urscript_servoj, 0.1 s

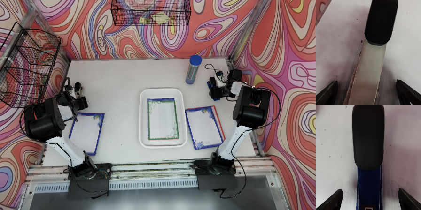R joints -17 114 69 -21 -13 -24, 433 -398 29, 46 10 -88, 17 -99 -2, 79. L joints 21 108 41 23 6 6, 402 444 15, 71 16 -68, 23 -97 1, 80. Camera -128 -10 900, 49 -3 -87, -3 -100 1
servoj([-0.3004, 1.9820, 1.2004, -0.3630, -0.2346, -0.4191]) # right
rq_move(34) # right
servoj([0.3748, 1.8775, 0.7087, 0.4070, 0.1093, 0.1112]) # left
rq_move(32) # left

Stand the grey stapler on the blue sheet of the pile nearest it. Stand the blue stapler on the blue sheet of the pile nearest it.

servoj([-0.2820, 2.0356, 1.2083, -0.2942, -0.2198, -0.3936]) # right
rq_move(32) # right
servoj([0.3559, 1.9596, 0.7833, 0.4559, 0.0864, 0.0839]) # left
rq_move(33) # left
